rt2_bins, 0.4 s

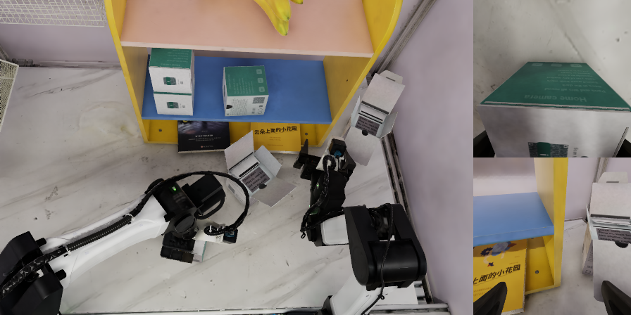R 422 -325 102, 96 -23 -19, -24 -97 -2, 94. L 207 25 89, 4 -6 -100, -97 23 -6, 94. Camera -4 -15 950, 42 -8 -90, -3 -100 8

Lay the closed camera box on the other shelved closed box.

0 128 128 128 128 128 128 0 126 128 115 129 133 128 1
